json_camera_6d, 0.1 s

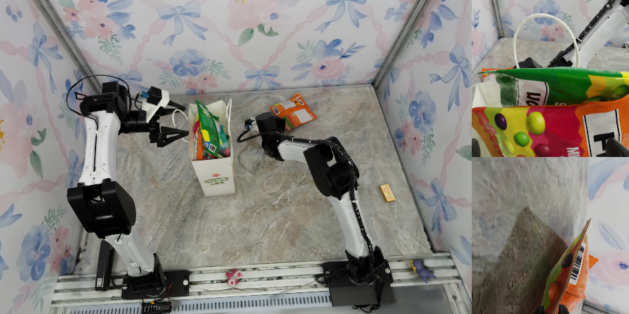R 166 -142 1148, 26 -53 81, 8 -82 -56, 10. L -147 -99 797, 95 -5 29, 19 85 -49, 83. Camera 970, -2 -49 -87
{"right": {"position": [0.166, -0.142, 1.148], "rotation": [-0.962, -0.212, 0.173, 0.081, -0.824, -0.561], "gripper": 0.010}, "left": {"position": [-0.147, -0.099, 0.797], "rotation": [0.226, -0.526, -0.820, 0.194, 0.849, -0.492], "gripper": 0.083}}

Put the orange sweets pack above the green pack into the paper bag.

{"right": {"position": [0.166, -0.142, 1.148], "rotation": [-0.962, -0.211, 0.175, 0.079, -0.824, -0.561], "gripper": 0.018}, "left": {"position": [-0.147, -0.099, 0.797], "rotation": [0.227, -0.527, -0.819, 0.194, 0.849, -0.492], "gripper": 0.081}}
